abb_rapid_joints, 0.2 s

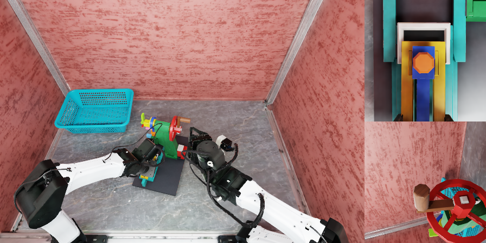R joints 46 61 45 0 27 105, 305 -106 282, 93 28 -23, -26 5 -97, 36. L joints -44 96 59 -31 -13 -28, 289 77 59, 42 -9 -91, -24 -97 -1, 32. Camera -123 -66 882, 63 -1 -78, 0 -100 1
T_ROB_R: MoveAbsJ [45.9,60.6,44.9,0.5,27.5,105.4], vmax, fine, tool0;
T_ROB_R: g_MoveTo 35.8;
T_ROB_L: MoveAbsJ [-43.6,95.9,58.9,-30.6,-12.7,-28.1], vmax, fine, tool0;
T_ROB_L: g_MoveTo 32.0;

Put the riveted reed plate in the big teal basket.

T_ROB_R: g_MoveTo 36.0;
T_ROB_L: MoveAbsJ [-43.6,93.6,62.7,-34.3,-13.6,-29.0], vmax, fine, tool0;
T_ROB_L: g_MoveTo 27.0;
